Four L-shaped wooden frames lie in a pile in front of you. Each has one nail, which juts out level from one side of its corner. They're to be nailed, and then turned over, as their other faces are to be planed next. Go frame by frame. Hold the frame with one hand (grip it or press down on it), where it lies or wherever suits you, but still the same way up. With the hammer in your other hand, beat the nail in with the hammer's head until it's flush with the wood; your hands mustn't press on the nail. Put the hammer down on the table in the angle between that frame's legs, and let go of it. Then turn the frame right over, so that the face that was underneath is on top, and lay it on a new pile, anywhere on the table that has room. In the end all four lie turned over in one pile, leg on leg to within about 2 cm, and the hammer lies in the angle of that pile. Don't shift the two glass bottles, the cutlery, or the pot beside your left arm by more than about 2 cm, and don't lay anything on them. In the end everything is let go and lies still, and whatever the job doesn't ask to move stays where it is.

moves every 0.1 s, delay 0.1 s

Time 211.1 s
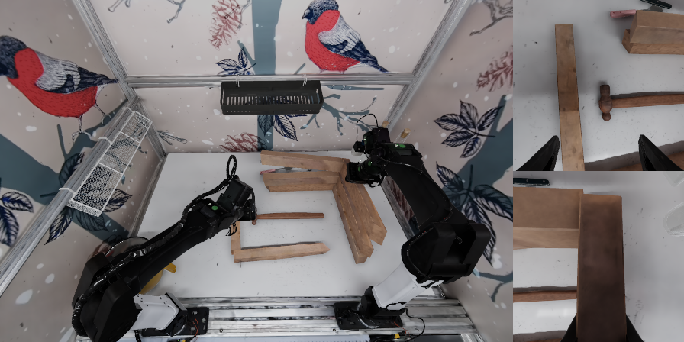C550 R588653364500592540600502496030 L483665339513582555599485499076

R505483516513495496490 L474537471481493517500
R503483515512496497490 L475534473482494516500
R502483513512496498490 L475534474483494515500
R502484513512496498490 L476535474483494516500
R502484512512497498490 L476536474483494516500
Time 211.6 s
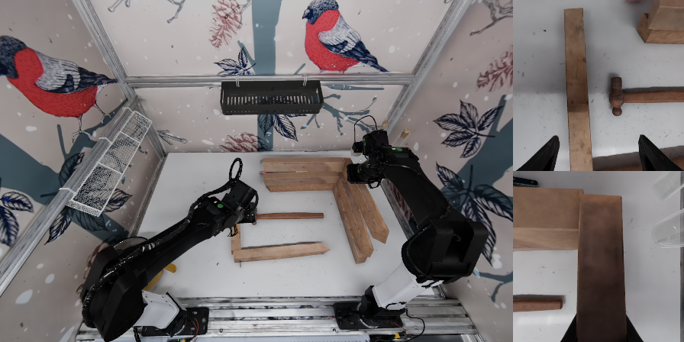C550 R591656366505590542600494500030 L481668338506586551600492502076

R503482512512497498490 L476536473483495516500
R501478512513497499490 L477532474484495515500
R500475511512498501490 L477529475485495514500
R498473510512498502490 L478527475486496513500
R497472509512498502490 L478526476486496512500
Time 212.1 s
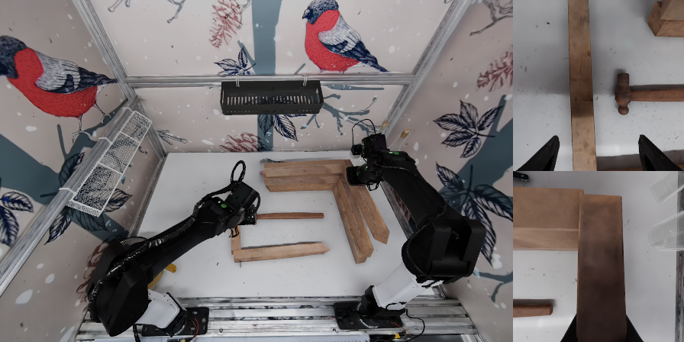C550 R592659367508590543600491502030 L481671337502587549600495504076

R496472509511498502490 L479526476486496512500
R496473508511499503490 L479526476486496512500
R496475507510499503490 L480524476486497512500
R496480506508499503490 L482519478488498510500
R496488505505499502490 L484513481491498508500
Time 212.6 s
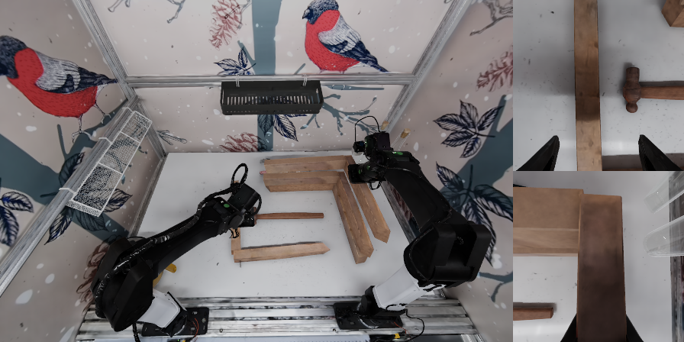C550 R592653368507586551600491502030 L478675335496590544600501507076

R497495504 L488509485493499506500
R498499503 L490507488494500504500
R499499503 L494505492496500503500
R499499503 L496503495
R500500502 L499502498
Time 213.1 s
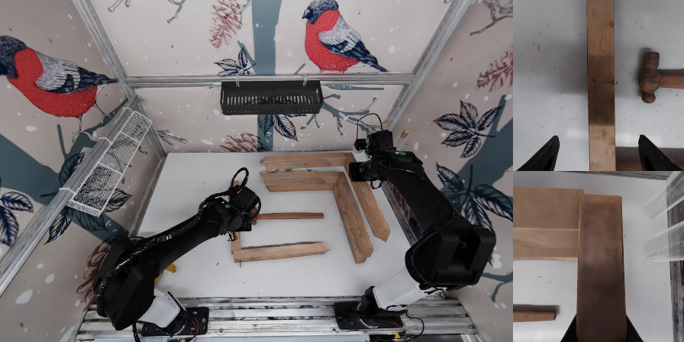C550 R592651369506585552600492502030 L475677331491592538599507508076

R500501502
R500503501
R500503501
R500504500
R500505500
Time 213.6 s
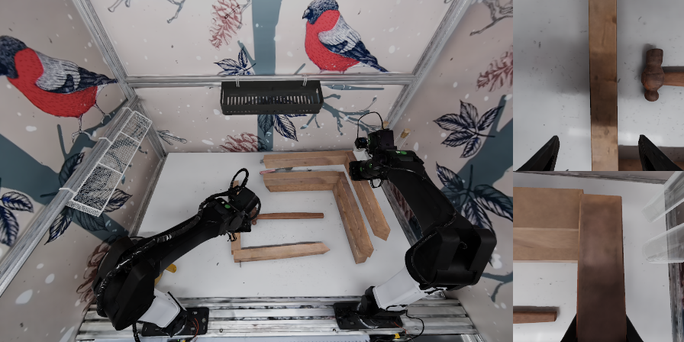C550 R592651369506585553600492502030 L475677331490592538599507508076

R500505500
R500504500
R500503500
R501502499
hold
hold
